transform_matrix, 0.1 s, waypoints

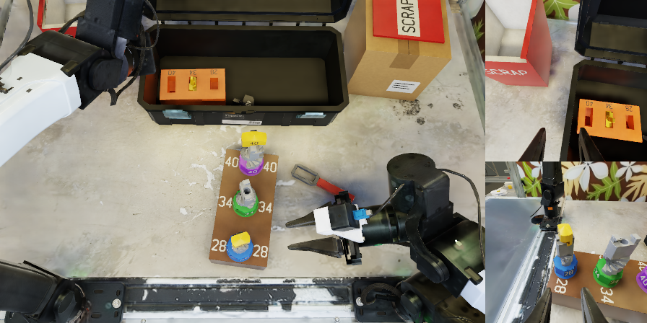R 96 -86 156, -7 95 -31, 100 8 0, 26. L 418 197 180, 68 12 -73, 16 -99 -2, 32. Camera 4 9 721, 35 -2 -94, -1 -100 2
right matrix: -0.028 0.997 -0.074 0.096 0.313 0.080 0.946 -0.086 0.949 0.004 -0.314 0.156; gripper: 0.026
left matrix: 0.718 0.157 0.678 0.418 0.103 -0.988 0.119 0.197 0.689 -0.015 -0.725 0.180; gripper: 0.032

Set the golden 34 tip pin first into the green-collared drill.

right matrix: -0.028 0.997 -0.073 0.097 0.312 0.078 0.947 -0.085 0.950 0.004 -0.314 0.156
left matrix: 0.916 0.082 0.394 0.405 0.068 -0.996 0.050 0.146 0.397 -0.019 -0.918 0.130; gripper: 0.030
